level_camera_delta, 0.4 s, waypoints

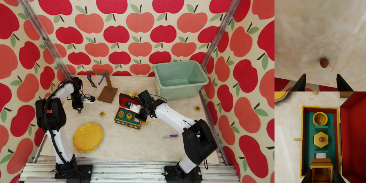R -13 761 394, -46 86 23, 29 -10 95, 33. L -430 824 492, -18 98 -3, 30 2 -95, 51. Camera 885, -1 79 61, 100 1 0

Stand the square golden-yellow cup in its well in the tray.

R500500500500500500467 L495501493496500502501
